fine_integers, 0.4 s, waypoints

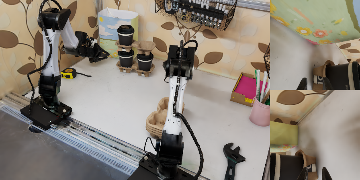R 542 31 70, 55 71 -44, 3 -54 -84, 18. L 449 375 73, 84 -35 -41, 19 -53 83, 19. Camera -533 -560 763, 66 49 -57, 60 -80 0
54186,3126,7030,-20616,3098,-6423,1766,44921,37482,7279,19959,7884,10009,1892

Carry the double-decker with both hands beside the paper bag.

54186,3126,7030,-20589,2964,-6425,1856,44703,37267,7164,19904,7938,9754,1868
